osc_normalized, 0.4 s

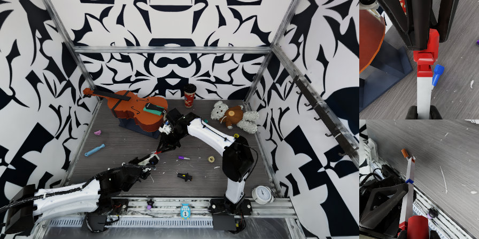R 224 45 181, -28 64 -72, 19 -70 -69, 18. L 202 107 141, 83 -38 -41, -56 -59 -58, 9. Camera -137 -39 897, 61 -1 -79, 0 -100 1

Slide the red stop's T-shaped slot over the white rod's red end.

[-0.005, 0.005, 0.005, 0.000, 0.000, 0.000, 1.00, 0.000, 0.000, 0.000, 0.000, 0.000, 0.000, 1.00]
